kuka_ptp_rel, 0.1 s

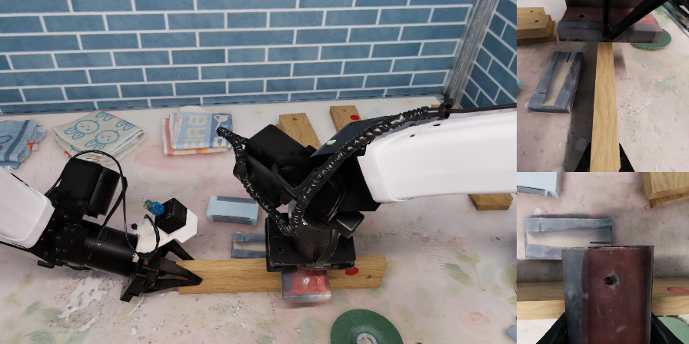R joints 51 93 60 -43 17 47, 245 -83 77, 36 -1 -93, 2 -100 2, 62. L joints -20 101 33 12 55 51, 247 71 39, 3 -88 -48, -100 -3 0, 18. Camera -124 1 561, 75 -4 -66, -3 -100 3

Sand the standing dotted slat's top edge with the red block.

R: PTP_REL {A1 -1.78, A2 -1.78, A3 -1.68, A4 0.63, A5 -0.35, A6 -2.01}
R: GRIP(21.8)
L: GRIP(0.0)
